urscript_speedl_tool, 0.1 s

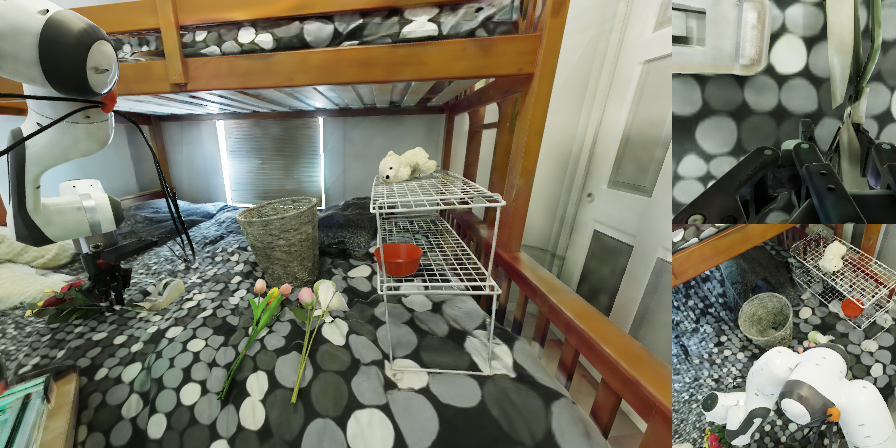R -622 433 646, 5 100 -6, -9 -5 -99, 28. Camera 476, 0 30 95, 100 1 0

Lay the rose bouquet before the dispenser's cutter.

speedl(in_tool([0.000, 0.000, 0.000, 0.00, 0.00, 0.00]), a=5)
rq_move(255)
